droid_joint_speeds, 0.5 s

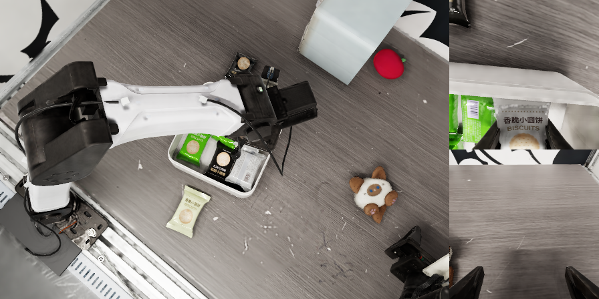R joints 1 92 21 42 4 1, 378 -308 52, 87 -5 -49, -5 -100 2, 85. L joints -34 116 84 -50 -9 -52, 353 98 34, 19 7 -98, 32 -95 0, 39. Camera 145 5 763, 19 15 -97, 62 -79 0

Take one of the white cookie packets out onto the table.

[0.00, 0.00, 0.00, 0.00, 0.00, 0.00, 0.00, 0.02, -0.13, 0.26, -0.39, 0.00, 0.02, 0.57]
